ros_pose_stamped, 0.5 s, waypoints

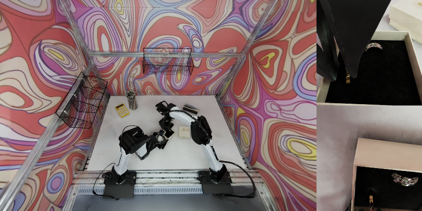R 322 11 50, -16 13 -98, -63 -78 0, 13. L 281 18 12, 64 -65 -41, -71 -70 0, 82. Camera -112 67 907, 63 -1 -78, -1 -100 0
right_pose: {position: {x: 0.3223, y: 0.0112, z: 0.0497}, orientation: {x: -0.937, y: 0.332, z: 0.101, w: 0.036}}
right_gripper: {position: 0.0128}
left_pose: {position: {x: 0.2812, y: 0.0178, z: 0.0118}, orientation: {x: 0.776, y: -0.325, z: 0.500, w: 0.208}}
left_gripper: {position: 0.0820}

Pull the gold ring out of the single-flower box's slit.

right_pose: {position: {x: 0.3218, y: 0.0093, z: 0.0380}, orientation: {x: -0.935, y: 0.337, z: 0.106, w: 0.032}}
right_gripper: {position: 0.0121}
left_pose: {position: {x: 0.2812, y: 0.0181, z: 0.0118}, orientation: {x: 0.776, y: -0.325, z: 0.500, w: 0.207}}
left_gripper: {position: 0.0786}
